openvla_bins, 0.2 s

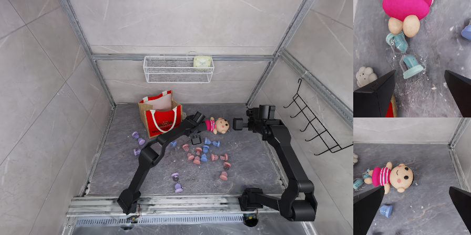R 377 24 784, 0 -14 99, 100 1 0, 86. L 126 89 974, 26 15 95, 21 96 -20, 63. Camera 885, 2 -63 -77

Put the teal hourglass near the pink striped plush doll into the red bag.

128 128 128 128 128 128 255 123 123 127 119 130 71 186
